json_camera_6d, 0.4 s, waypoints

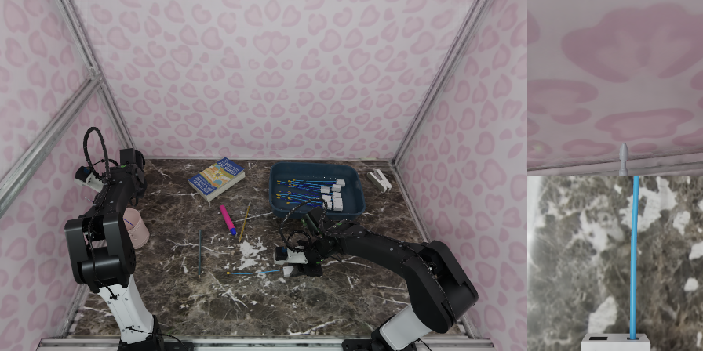R 89 291 859, -54 62 57, -12 -73 68, 24. L -514 85 858, -85 34 41, 9 -68 73, 1. Camera 890, 3 -66 -75
{"right": {"position": [0.089, 0.291, 0.859], "rotation": [-0.832, -0.297, -0.469, -0.121, -0.728, 0.675], "gripper": 0.024}, "left": {"position": [-0.514, 0.085, 0.858], "rotation": [-0.525, -0.655, -0.543, 0.088, -0.677, 0.731], "gripper": 0.001}}

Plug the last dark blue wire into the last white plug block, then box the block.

{"right": {"position": [0.055, 0.226, 0.848], "rotation": [-0.778, -0.600, -0.184, 0.145, -0.456, 0.878], "gripper": 0.011}, "left": {"position": [-0.477, 0.028, 0.784], "rotation": [-0.445, -0.830, -0.335, 0.409, -0.522, 0.749], "gripper": 0.000}}
